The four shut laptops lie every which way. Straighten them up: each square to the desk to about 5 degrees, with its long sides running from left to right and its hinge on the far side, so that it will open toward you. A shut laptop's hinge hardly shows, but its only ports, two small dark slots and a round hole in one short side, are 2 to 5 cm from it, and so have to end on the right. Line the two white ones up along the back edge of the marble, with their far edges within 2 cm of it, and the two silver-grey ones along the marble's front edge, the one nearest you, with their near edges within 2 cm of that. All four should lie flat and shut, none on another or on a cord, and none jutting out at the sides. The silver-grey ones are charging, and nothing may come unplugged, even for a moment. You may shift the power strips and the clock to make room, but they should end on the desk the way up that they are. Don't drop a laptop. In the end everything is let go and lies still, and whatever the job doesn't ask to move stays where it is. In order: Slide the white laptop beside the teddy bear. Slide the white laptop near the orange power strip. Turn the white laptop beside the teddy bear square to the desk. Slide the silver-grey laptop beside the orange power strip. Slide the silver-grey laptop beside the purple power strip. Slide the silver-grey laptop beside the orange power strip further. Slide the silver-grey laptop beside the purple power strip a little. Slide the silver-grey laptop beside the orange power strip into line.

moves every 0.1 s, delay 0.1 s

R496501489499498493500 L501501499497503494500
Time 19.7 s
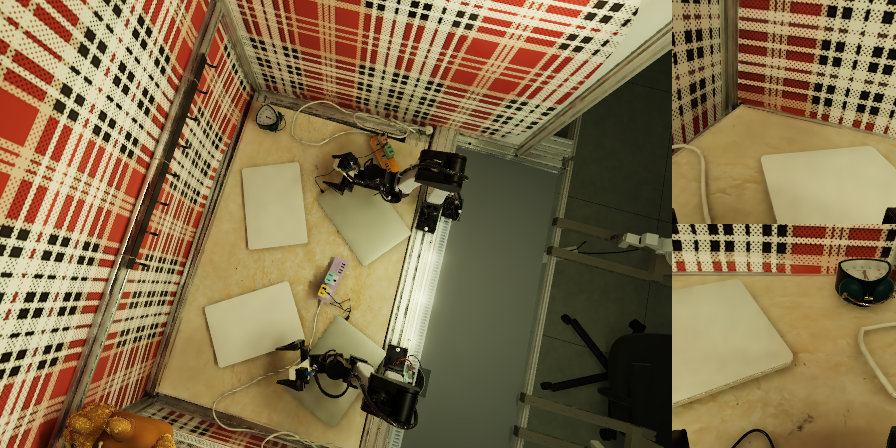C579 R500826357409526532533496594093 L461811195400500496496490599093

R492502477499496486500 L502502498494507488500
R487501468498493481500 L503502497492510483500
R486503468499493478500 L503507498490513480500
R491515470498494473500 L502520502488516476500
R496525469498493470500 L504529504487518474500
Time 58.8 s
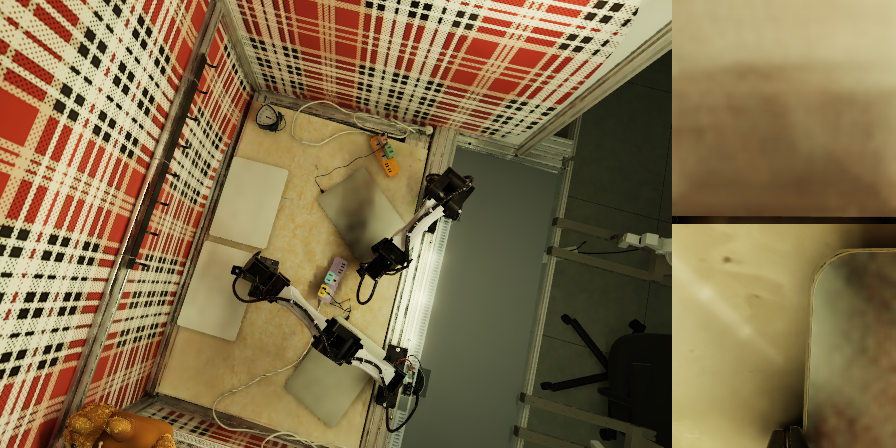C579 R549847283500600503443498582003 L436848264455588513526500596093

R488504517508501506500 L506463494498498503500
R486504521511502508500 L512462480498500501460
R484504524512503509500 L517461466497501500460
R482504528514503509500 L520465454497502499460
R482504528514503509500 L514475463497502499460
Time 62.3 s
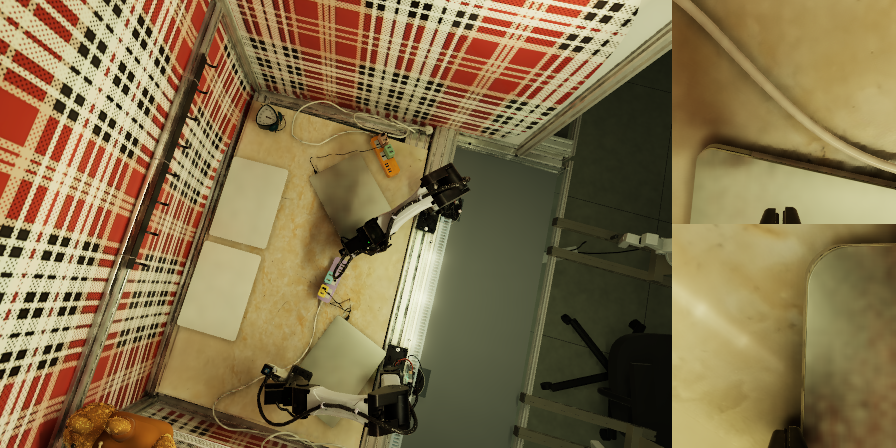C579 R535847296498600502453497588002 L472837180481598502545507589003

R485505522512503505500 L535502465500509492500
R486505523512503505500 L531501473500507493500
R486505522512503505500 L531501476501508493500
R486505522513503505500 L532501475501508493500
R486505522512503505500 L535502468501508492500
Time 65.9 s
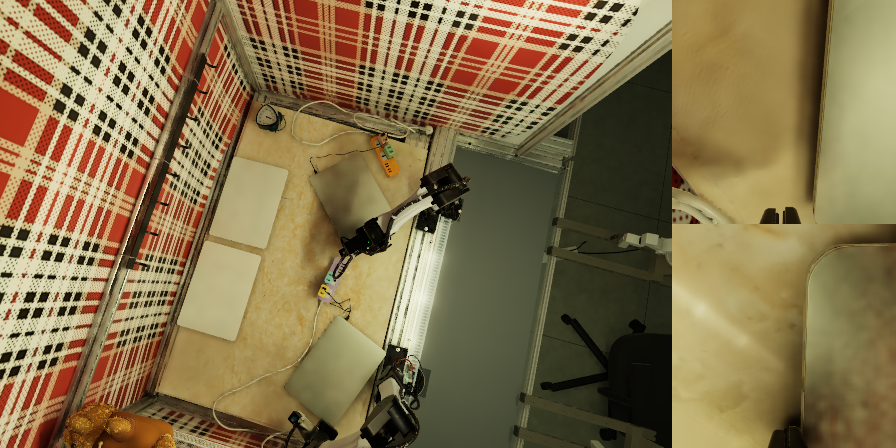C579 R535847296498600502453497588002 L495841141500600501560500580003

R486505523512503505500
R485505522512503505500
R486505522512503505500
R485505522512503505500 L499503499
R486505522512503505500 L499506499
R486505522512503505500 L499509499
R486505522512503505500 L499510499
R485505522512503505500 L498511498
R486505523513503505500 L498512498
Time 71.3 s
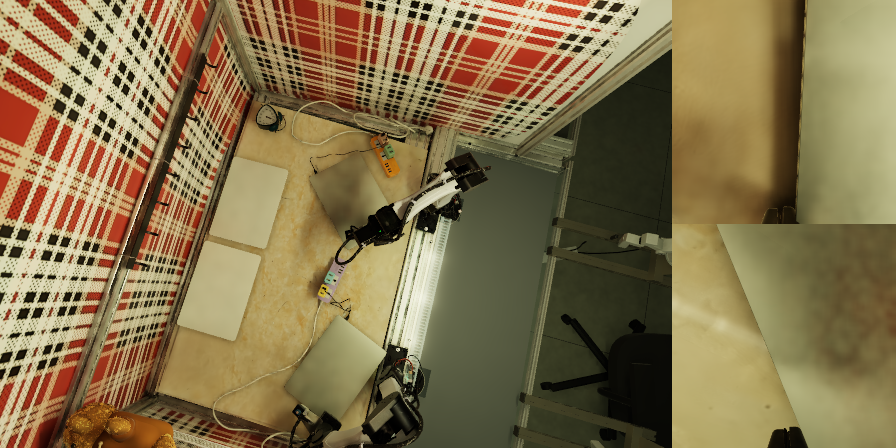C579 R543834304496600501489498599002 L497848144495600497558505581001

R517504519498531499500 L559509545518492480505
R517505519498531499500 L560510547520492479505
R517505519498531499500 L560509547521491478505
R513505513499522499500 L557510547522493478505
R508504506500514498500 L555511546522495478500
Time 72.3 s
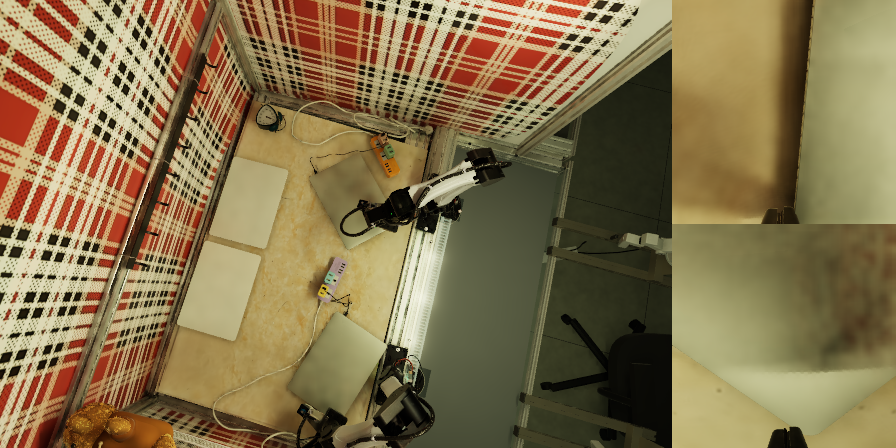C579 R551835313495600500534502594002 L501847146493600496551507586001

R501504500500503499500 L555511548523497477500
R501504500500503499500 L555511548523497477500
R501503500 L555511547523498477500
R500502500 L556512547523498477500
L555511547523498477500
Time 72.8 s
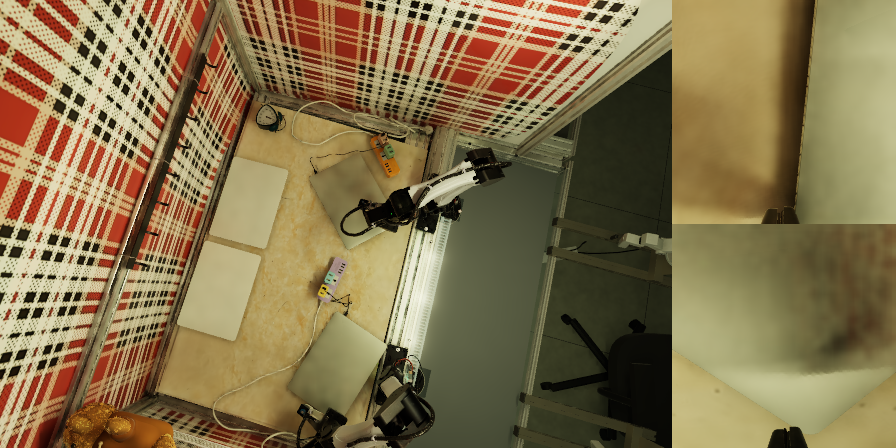C579 R552835313496600500536502593002 L501847146493600496550507586001

L555511548523498477500
L555511548523498477500
L555512548523498477500
L555511547523498477500
L500500500500500500500
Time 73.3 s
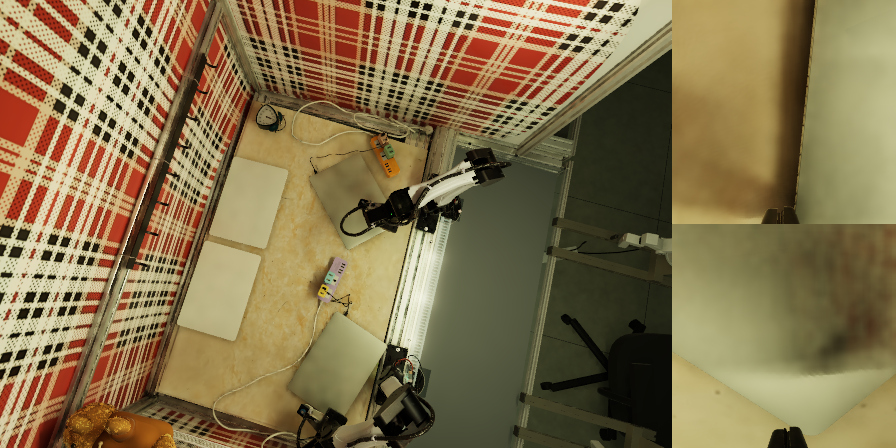C579 R552835313496600500537502593002 L501847146493600496550507586001

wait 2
L502501501
L502501501
R501498505499508500500 L502500496506502493500
R502496510499516500500 L501500491511505487500
R501496515498522500500 L500500492511505488500
R501497516498525500500 L501502494507504492500
R505501518498526500500 L505501500503503496500
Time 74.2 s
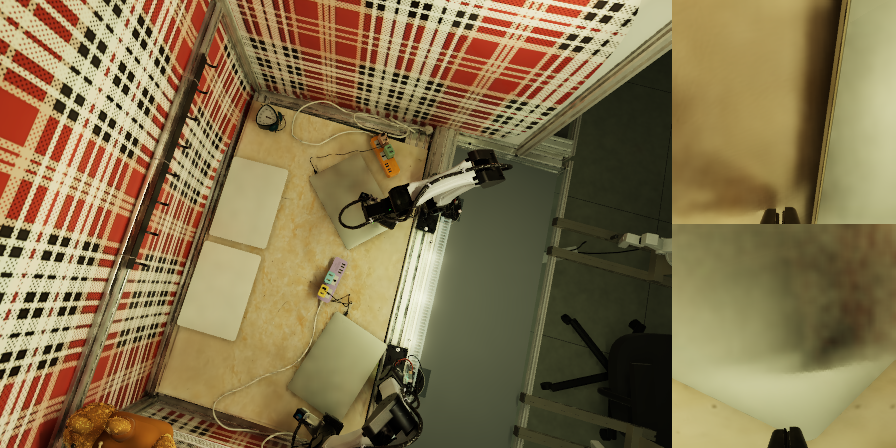C579 R550835317496600499554503584002 L500846144502600504552495585002

R509504518498526499500 L502500500502503498500
R518506520498526500500 L499501497
R522506519497525501500 L498501497
R518504513498518501500 L497501496
R518503510498514500500 L498501496
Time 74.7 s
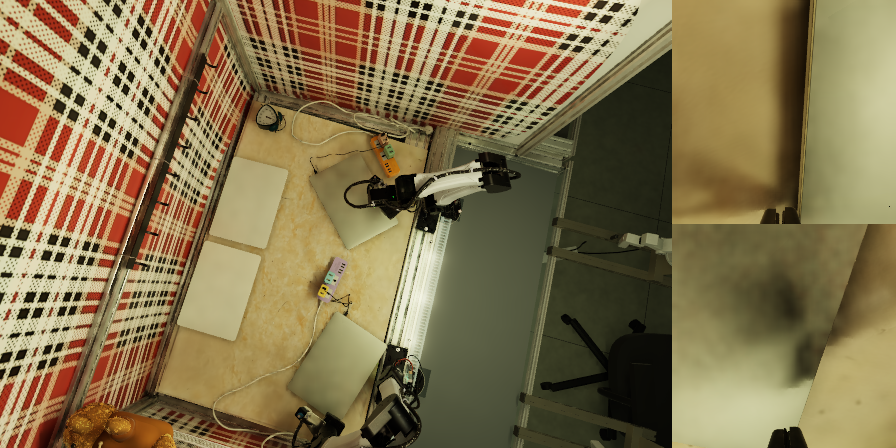C579 R556838325495600498579505561002 L501846145504600506554493584002

R518503508499511499500 L499501497
R520504508499511499500
R519502506499509499500
R516501505499508499500
R514501504499506498500
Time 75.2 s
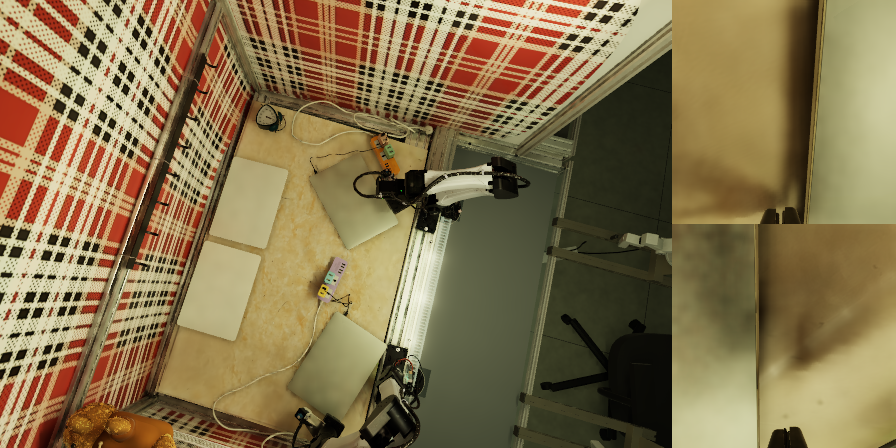C579 R562840328494600497586506550002 L501847144504600506554493584002

R508501501500504498500
R502500498
R497500496
R495500496
R494499497
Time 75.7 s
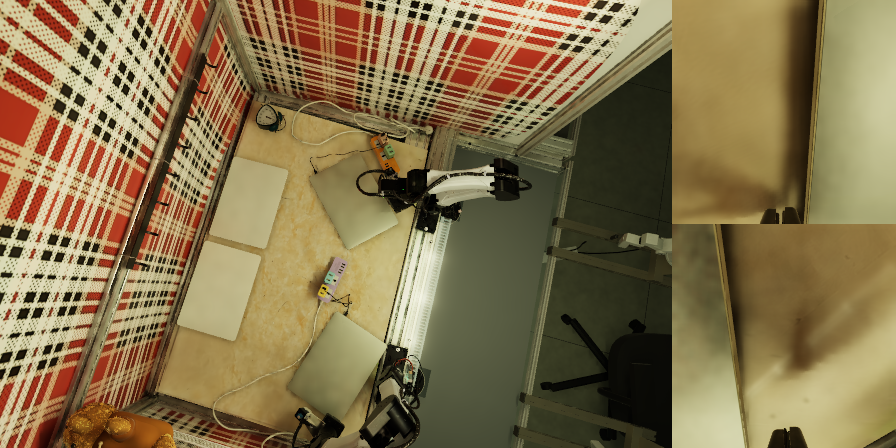C579 R563841328497600497588504547002 L501847144504600506554493584002

R494497499
R495496499500500503500
R495495500500500503500
R496495499
R496495499
R496496500
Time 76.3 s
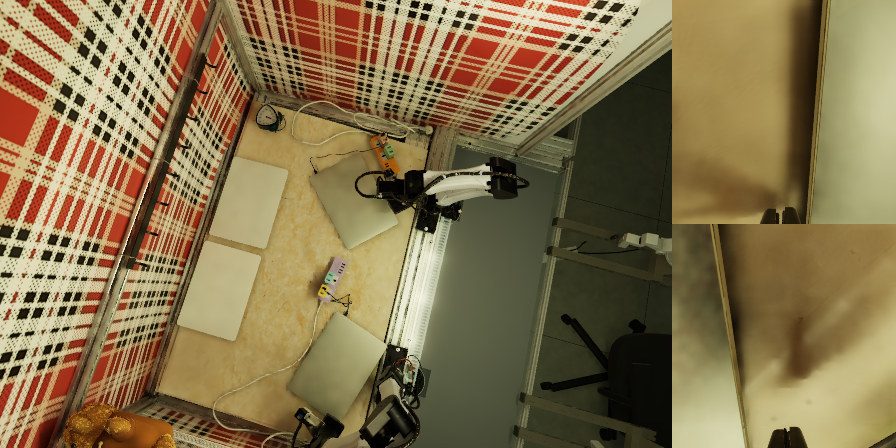C579 R563841328497600497588504547002 L501847144504600506554493584002

R496496500
R497497500
R497497500
hold
hold
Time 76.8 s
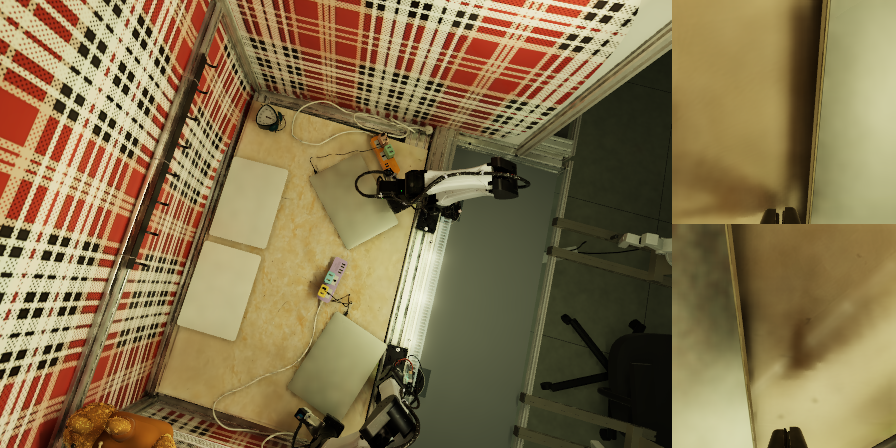C579 R562840328495600497588506547002 L501847144504600506554493584002

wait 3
R500505500 L500503502
R498510500500499501500 L500506503499500500500
R498515500 L501506506
R500519499 L505506509
R501520498 L508505512
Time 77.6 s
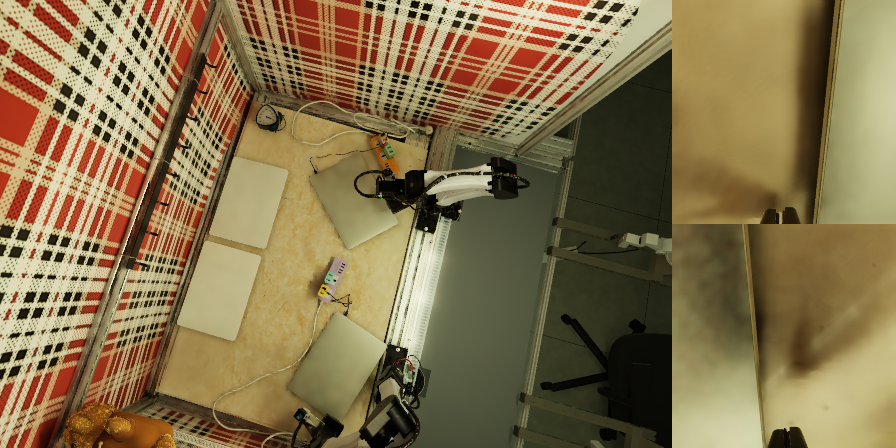C579 R560842328493600497588507547002 L501848144503600505554494584002

R499518498 L509503514
R497514497 L506500511
R496512497 L504499508
R498509497 L505499508
R498508497 L505499508
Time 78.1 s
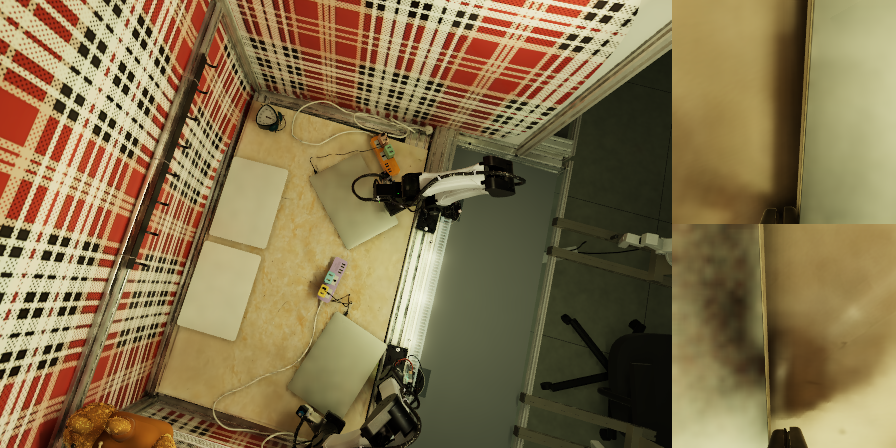C579 R558845327493600497587507548002 L502849145503600505553494584002

R497506497 L505499508
R496506496 L505499507
R495504497 L506499507
R494503498 L506499507
R494501499 L506500507502500498500
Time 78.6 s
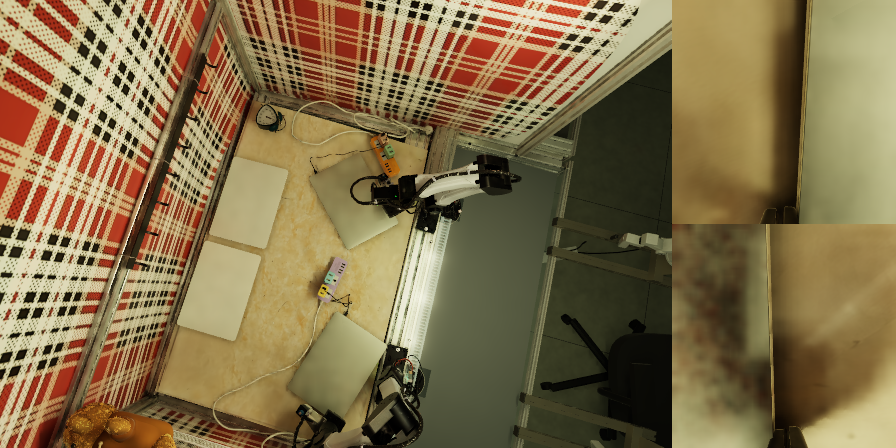C579 R559847326497600497588504548002 L501848146501600503554497584002

R494501499 L506500506502500497500
R494501499 L506501506502499497500
R494501499 L506501506503500497500
R494500499 L506501506503500497500
R494500499 L506501506503500497500
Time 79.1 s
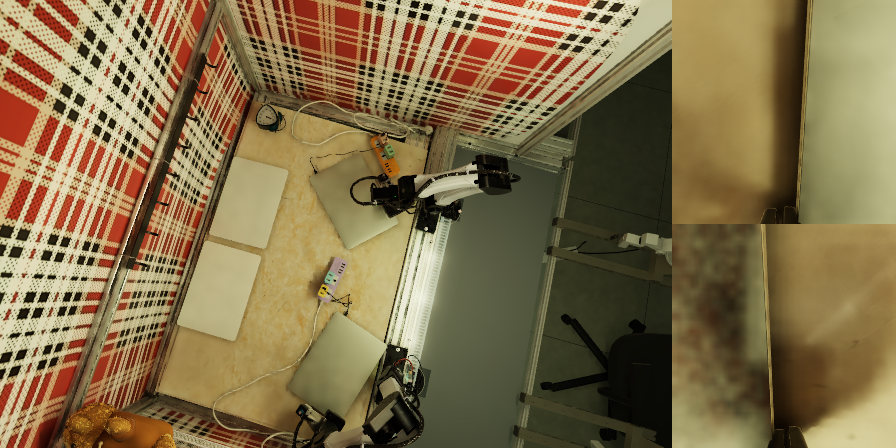C579 R559847326497600497588504547002 L501848146502600502553498584002

R494500500 L506501506503500497500
R494500500 L506501506503500498500
R485497497498500507500 L515502512506499494500
R475494494497499512500 L524504518510499490500
R466492490496500515500 L528504521510497490500
R456489486495502518500 L532503524510496491500
R448489479494506518500 L535503527510494491500
R444488474494510516500 L537504528510493491500
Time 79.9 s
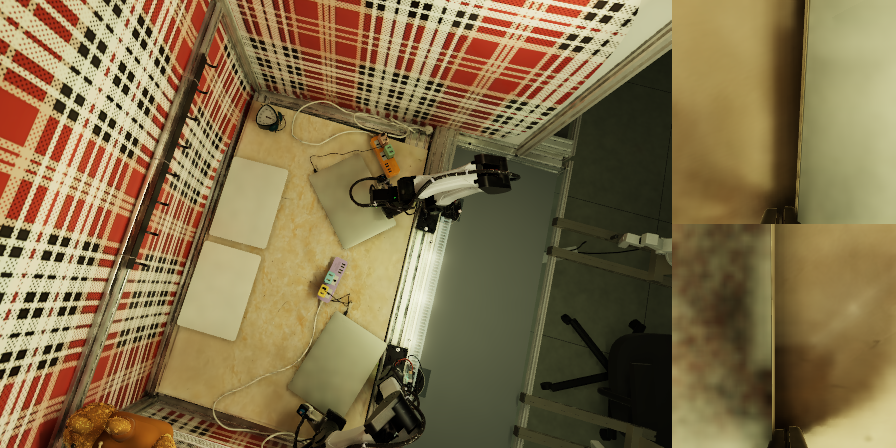C579 R555847324494600496588507547002 L504848147502600502552497586002

R442489471495513515500 L534504527510493491500
R442488471495516514500 L532504527510493492500
R444489474495518513500 L532504528510493492500
R445490476496519512500 L532504529510493492500
R446490478496519512500 L530503528509493493500
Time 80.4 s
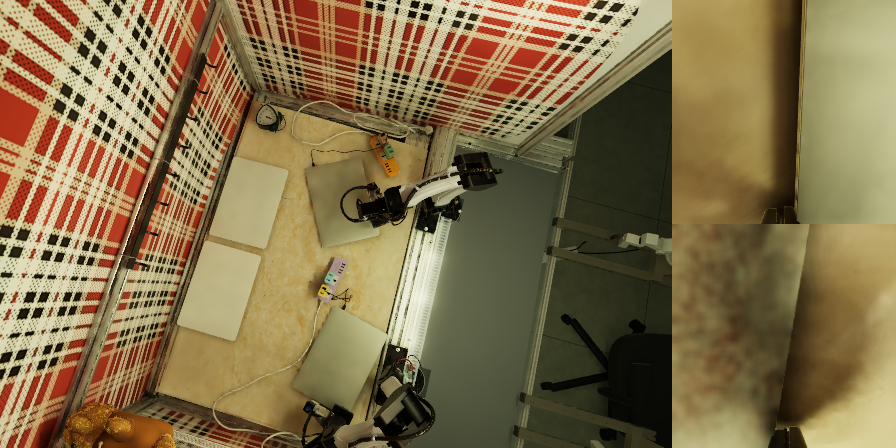C579 R543846314490599495594511533002 L509848151502600503544497590002

R446490480497518511500 L529504528509493493500
R455490486498514511500 L525504525510495493500
R458492489499513511500 L521504522510497493500
R462493492499512510500 L517504519509499494500
R462496493500511509500 L517504519509499494500
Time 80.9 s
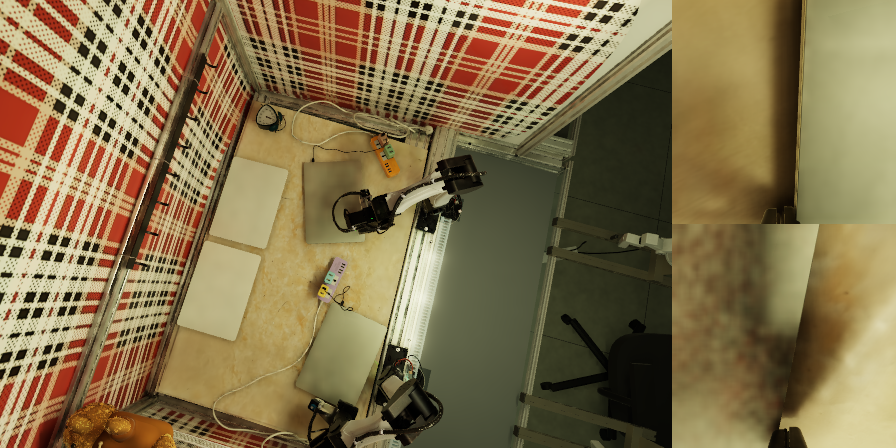C579 R529844306482598493597519517002 L513848153502600503540496592002

R481500500502508503500 L516504519509499494500
R497506505504507497500 L516504518510499494500
R503508507504507495500 L516504518510500494500
R502508507504507494500 L516504518510500494500
R502507507504506494500 L516504518510500494500
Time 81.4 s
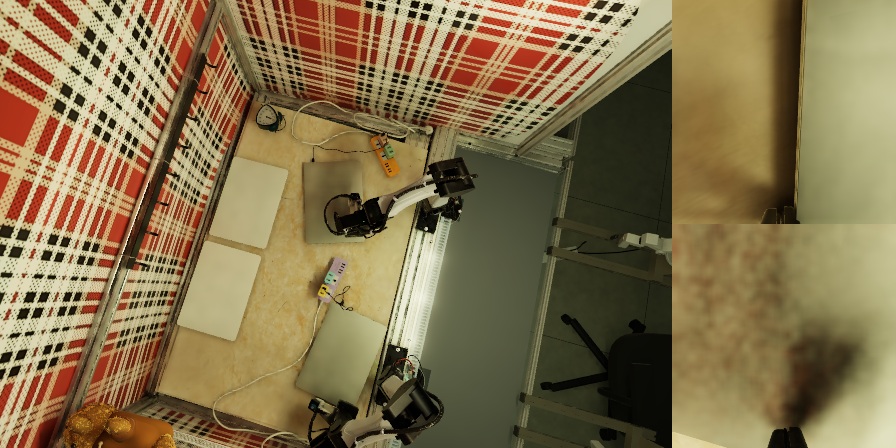C579 R519843303475596492596526508002 L513848153502600503540497592002

R503507507505506494500 L516504518510500494500
R503507507505505494500 L516504518510500494500
R505507507505505494500 L516504518510500494500
R508507509505504494500 L516504518510500494500
R511506510505503494500 L516504518510500494500
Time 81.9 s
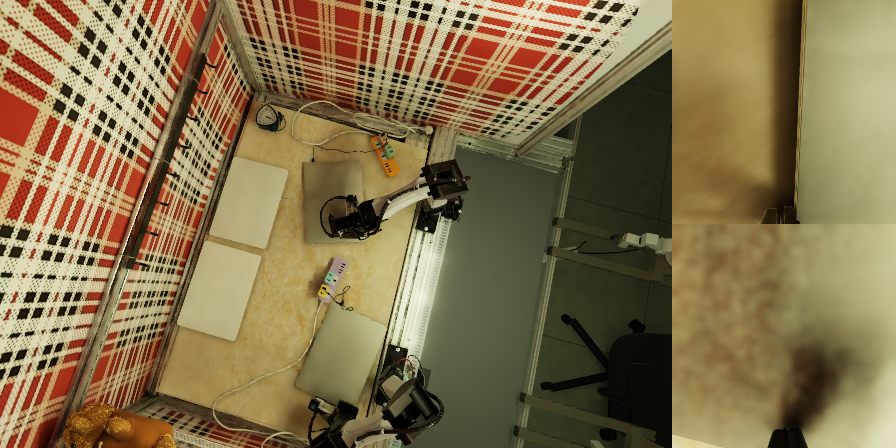C579 R516844302475596493597526503002 L513848153502600503540497592002

R513506510505502494500 L516504518510500494500
R513506510505501494500 L516504518510500494500
R513506510505501494500 L516504518510500494500
R512506509505501495500 L516504518510500494500
R511505508504501495500 L516504518510500494500
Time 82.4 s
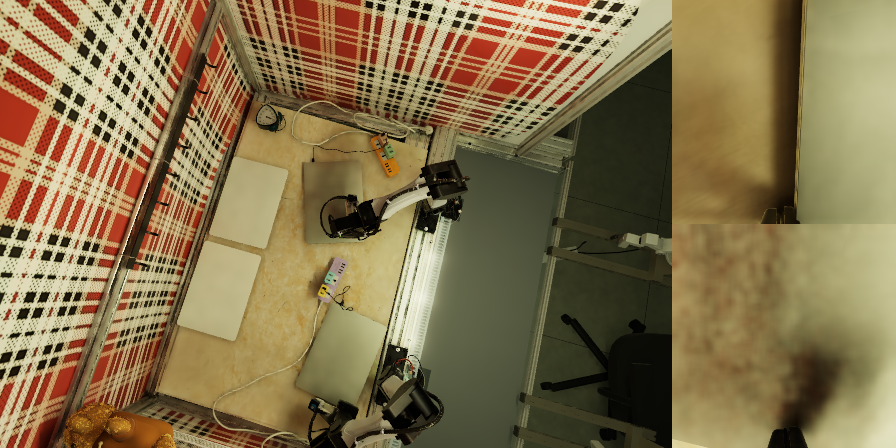C579 R517844303476597495597524502002 L513848153502600503540497592002

R508504506503500496500 L516504518510500494500
R506503503 L516504518510500494500
R504503502 L516504518510500494500
R504503502 L516504518510500494500
R504499501501500494500 L507498508506499496500
R503495500502499490500 L498492498502499499500
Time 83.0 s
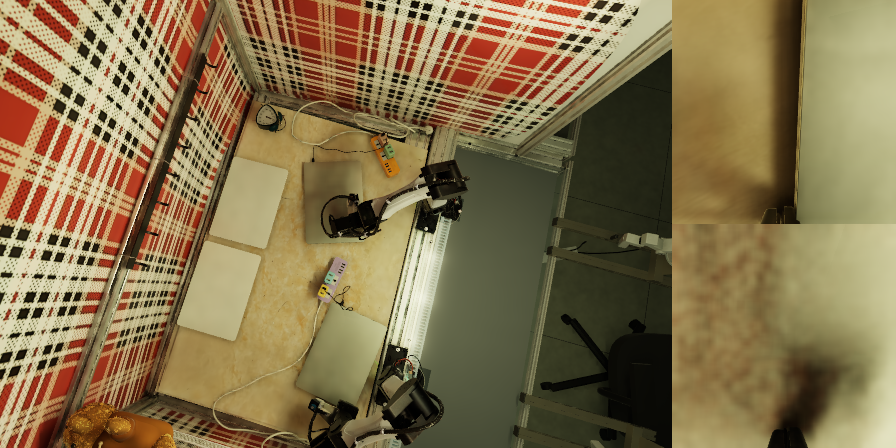C579 R518844304479598497598521502002 L513848153502600503540497592002

R502492499503499486500 L497478495
R500488498502498486500 L495466491
R505476499500498491500 L487468497500491500500
R512465500499498494500 L473475498495484503500
R503468510499498497500 L466484498492479504500
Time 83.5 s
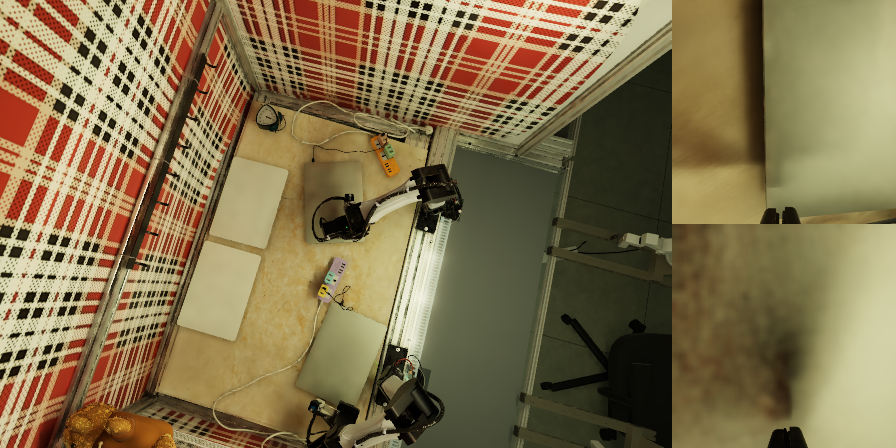C579 R518840304494600502600506504002 L514839157510599511534487593002

R486471519 L463489497491477506500
R475477524497499502500 L463492492491477507500
R471485527497498501500 L461494491491477507500
R471493526498496499500 L459495492491477507500
R472497524498496499500 L458496492490478508500
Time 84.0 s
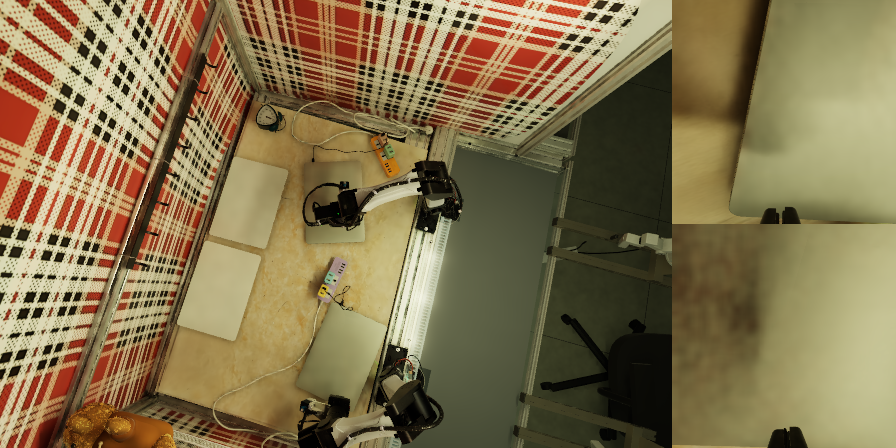C579 R510833315495600503600505501002 L509837163512599510510489599002

R470497524498496500500 L457496493490478508500
R469497525497496501500 L456497493490478508500
R468497524497496501500 L456497492490478509500
R468499525497496501500 L456498492490478509500
R468500524497495501500 L455498493490478510500
